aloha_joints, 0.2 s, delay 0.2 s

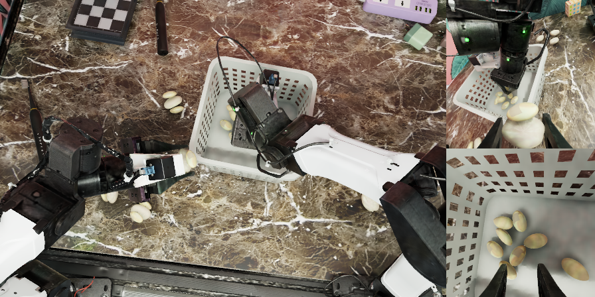R joints 41 101 56 -15 9 46, 326 -58 44, 48 20 -86, -7 -96 -26, 32. L joints -28 59 29 -1 37 43, 215 66 172, 30 -86 -41, -92 -15 -35, 41. Camera -10 -7 883, 33 0 -94, -1 -100 -1
[-0.485, 1.030, 0.506, -0.018, 0.642, 0.751, 0.42, 0.721, 1.763, 0.980, -0.262, 0.163, 0.801, 0.32]

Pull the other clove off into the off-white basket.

[-0.481, 1.041, 0.483, -0.008, 0.643, 1.099, 0.00, 0.716, 1.551, 1.046, -0.475, 0.099, 0.750, 0.33]
